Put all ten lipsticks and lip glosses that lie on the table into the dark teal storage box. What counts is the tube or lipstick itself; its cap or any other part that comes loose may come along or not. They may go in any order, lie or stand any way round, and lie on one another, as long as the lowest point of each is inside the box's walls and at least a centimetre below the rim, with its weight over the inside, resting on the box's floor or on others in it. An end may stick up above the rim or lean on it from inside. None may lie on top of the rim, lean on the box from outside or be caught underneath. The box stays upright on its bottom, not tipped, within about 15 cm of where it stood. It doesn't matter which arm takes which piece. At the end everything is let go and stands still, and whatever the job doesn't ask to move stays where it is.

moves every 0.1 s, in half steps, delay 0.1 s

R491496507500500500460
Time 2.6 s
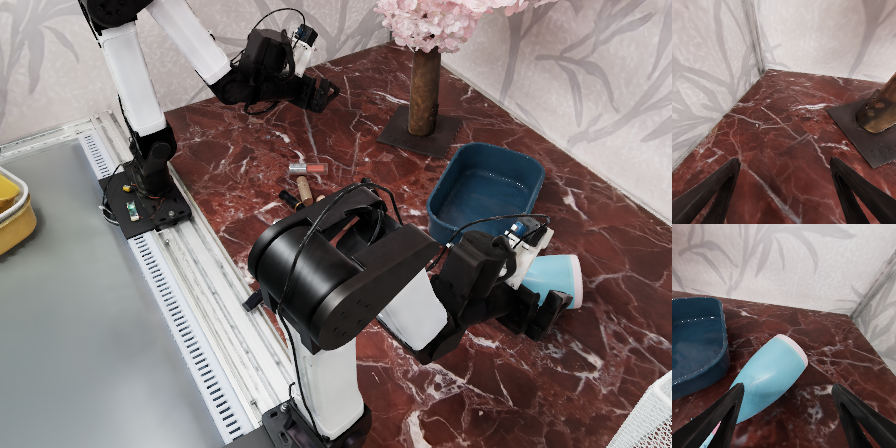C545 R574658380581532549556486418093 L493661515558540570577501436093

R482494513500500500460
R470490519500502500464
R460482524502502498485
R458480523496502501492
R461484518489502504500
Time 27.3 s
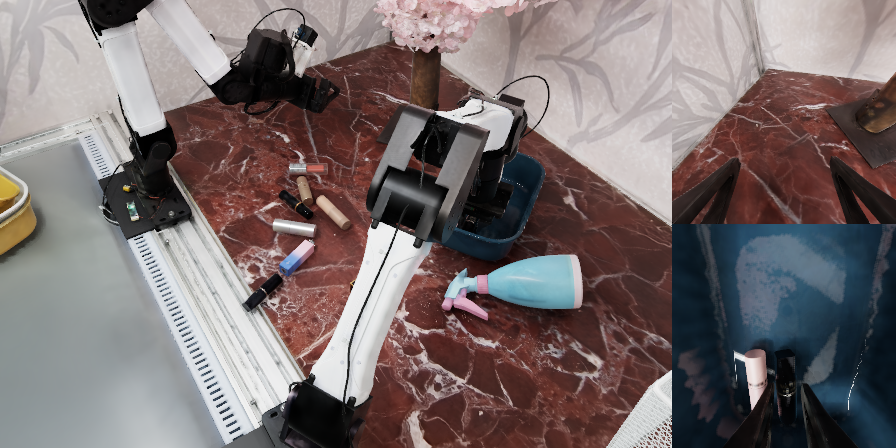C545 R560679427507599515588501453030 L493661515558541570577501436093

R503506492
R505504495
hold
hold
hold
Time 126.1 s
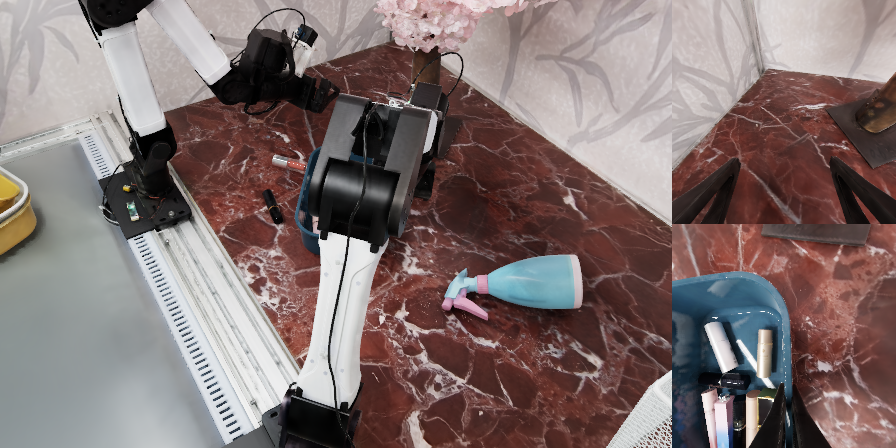C545 R526671438492589545598515486006 L493661515558541570577501436093

R500498500500500500495
R500498500500500500495
R500498500500500500506
hold
hold
hold
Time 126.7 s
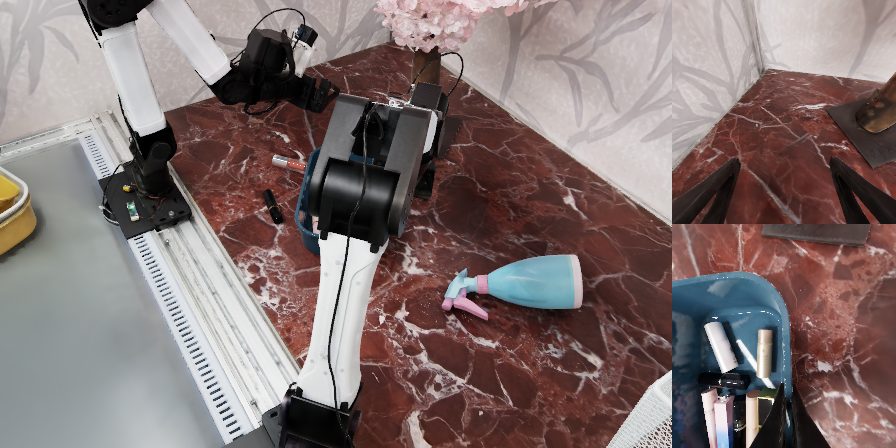C545 R526671438492589545598515486006 L493661515558541570577501436093

hold
R510498500500502500500
R516498499
R535498498500506500500
R547498496500510500500
R570498495500514500500
R584498492500516500500
R588498492500516500500
R587498490500516498500
R583498491500514498500
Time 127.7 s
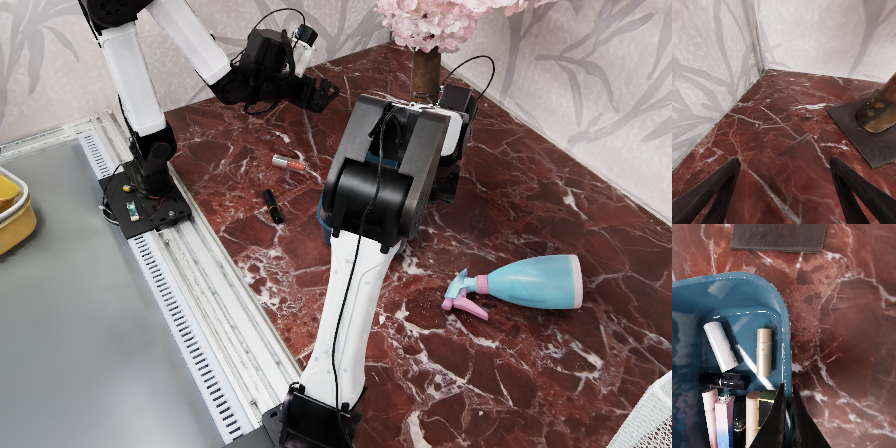C545 R539671437496589546596516477006 L493661515558541570577501436093

R583498491500514498500
R583498491500514498500
R585498490498514498500
R585498488498514498500
R585498488498516498500
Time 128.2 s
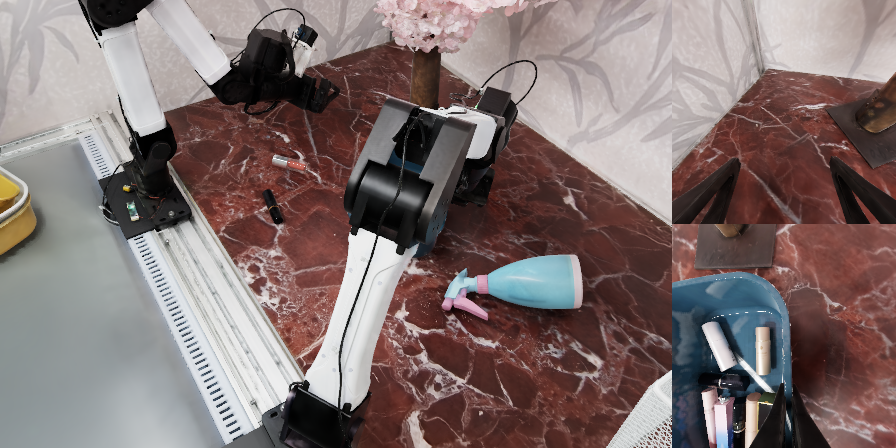C545 R555671436500589546593516468006 L493661515558541570577501436093

R583498487498516498500
R583498487498516500500
R579498487498514500500
R573498488500514498500
R559498487500512498500
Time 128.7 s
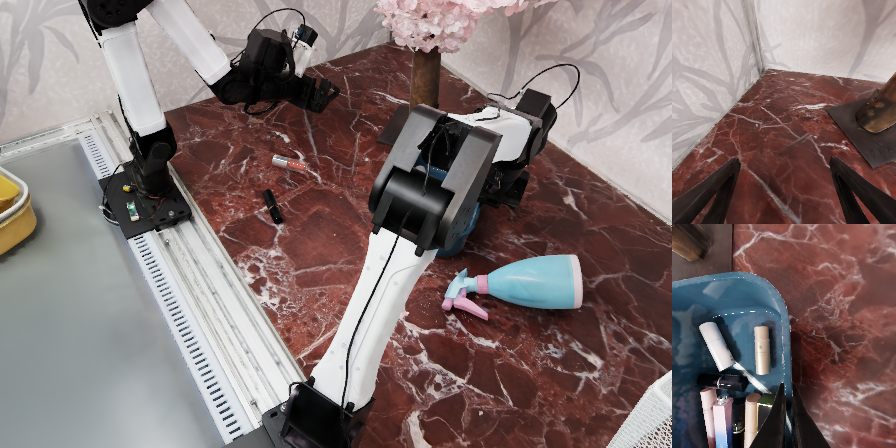C545 R567671435504589546590516461006 L493661515558541570577501436093

R551498488498510498500
R544498491498508500500
R542498493498508498500
R538498490500508498500
R534498489500508498500
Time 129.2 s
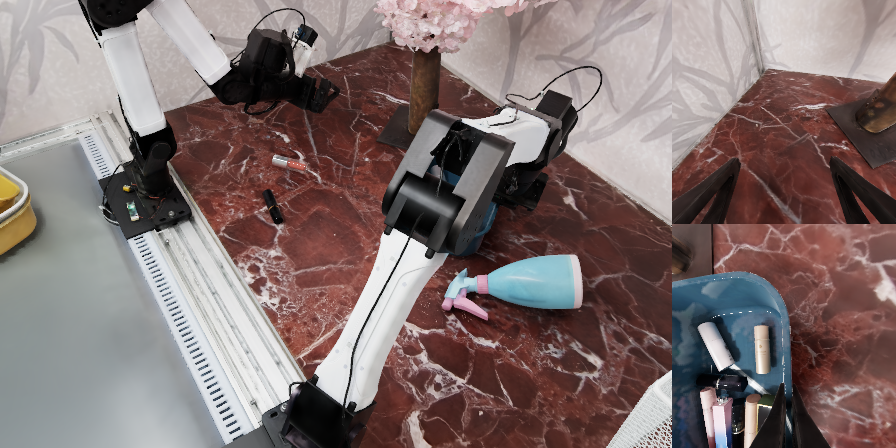C545 R573671435505589545589516457006 L493661515558541570577500436093

R536498492500508498500
R538498492500508498500
R538498492500508498500
R532498491500506498500
R526498492
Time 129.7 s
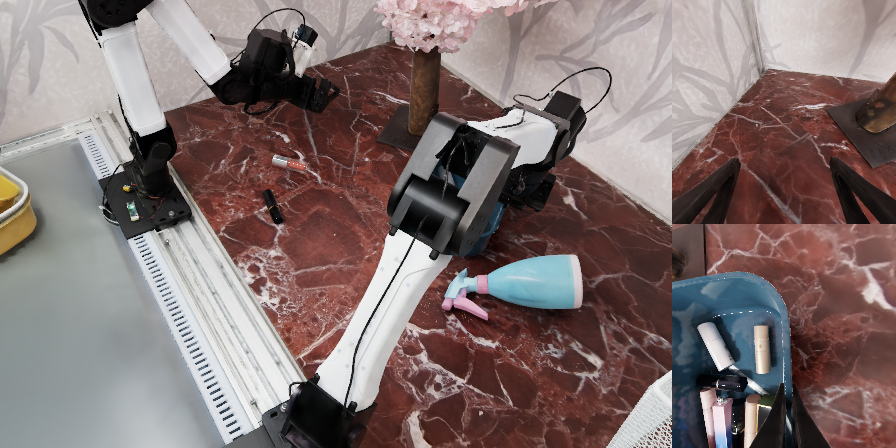C545 R576671434506589545588516456006 L493661515558541570577500436093

R519498493
R519498493
R519498493
R519500493
R517498493
R513498494
R507500497
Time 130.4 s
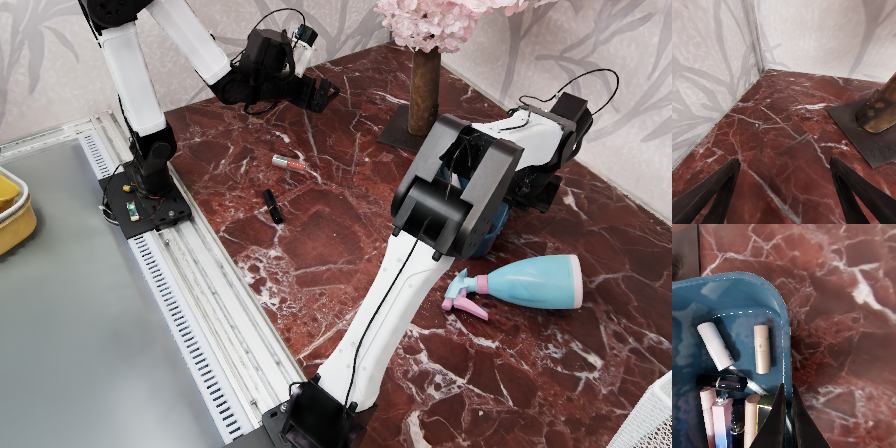C545 R578671433507589545587516454006 L493661515558541570577500436093

hold
hold
hold
R500500502500500500534
R500500502500500500534
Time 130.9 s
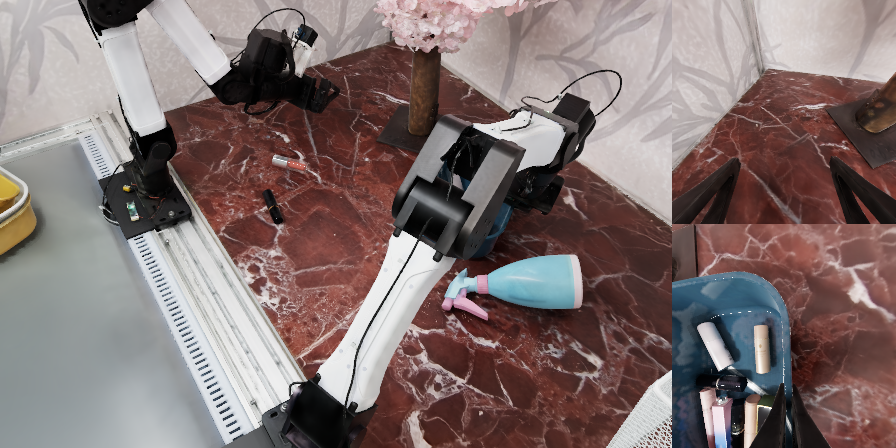C545 R579671433508589545587516454018 L493661515558541570577500436093

R500498502500500500521
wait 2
R498502502
R500486500
R505468497
R499442496498496500500
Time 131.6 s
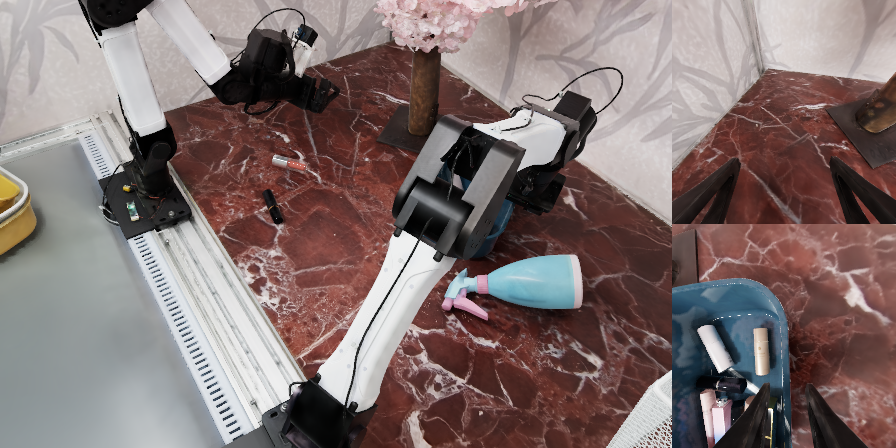C545 R580669434509589546587515454039 L493661515558541570577500436093

R493424493496494499500
R471424489492490501500
R452428486490484500500
R428444484486482502500
R409446487486478500500
